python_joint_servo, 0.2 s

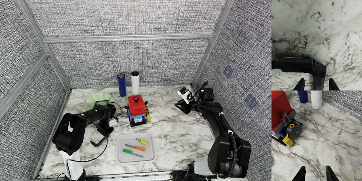R joints -14 81 63 -34 -42 -39, 370 -286 215, 61 53 -59, 64 -77 -1, 29. L joints -23 110 69 -60 -3 16, 272 197 28, -14 12 -98, -64 -77 0, 34. Camera -124 6 885, 68 -3 -73, -5 -100 -1
right.servo_j([-0.252, 1.418, 1.098, -0.597, -0.730, -0.685])
right.gripper.move(0.029)
left.servo_j([-0.405, 1.912, 1.211, -1.047, -0.048, 0.279])
left.gripper.move(0.034)

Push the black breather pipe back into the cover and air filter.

right.gripper.move(0.030)
left.servo_j([-0.404, 1.949, 1.200, -1.039, -0.048, 0.271])
left.gripper.move(0.035)
